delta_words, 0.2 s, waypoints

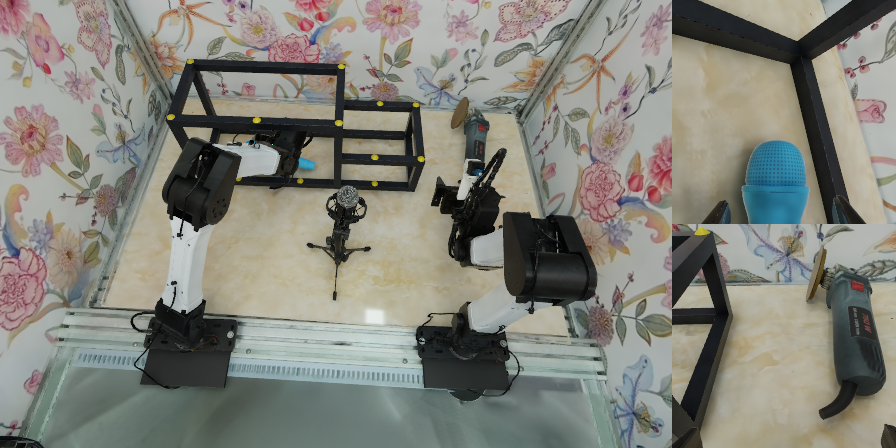R 317 748 527, 6 29 96, 100 0 -6, 93. L -223 793 669, -60 48 64, 21 -68 70, 54. Camera 848, 1 88 48, 100 -1 0

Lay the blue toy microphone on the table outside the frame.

L right 14 down 8 away 2 tipnear 3 cw 4 tipright 3 close 1
